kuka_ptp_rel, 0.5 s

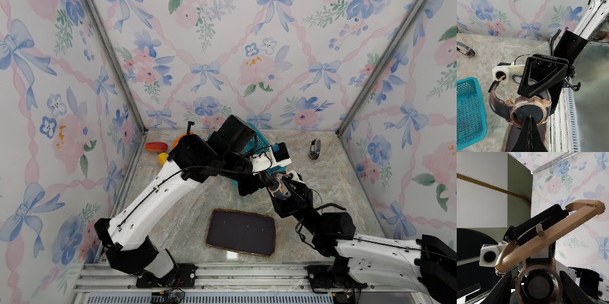R joints 56 62 19 80 -4 110, 166 -41 378, 39 70 59, 2 64 -77, 50. L joints -50 87 115 -74 28 22, 160 -15 398, 3 -78 -63, -100 -7 4, 1. Camera -125 106 871, 63 -2 -77, 0 -100 2

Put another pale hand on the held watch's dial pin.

R: PTP_REL {A1 0.00, A2 0.00, A3 0.00, A4 0.15, A5 0.09, A6 0.00}
R: GRIP(44.7)
L: PTP_REL {A1 -0.37, A2 -0.07, A3 -1.02, A4 1.07, A5 -0.26, A6 -0.29}
L: GRIP(0.2)
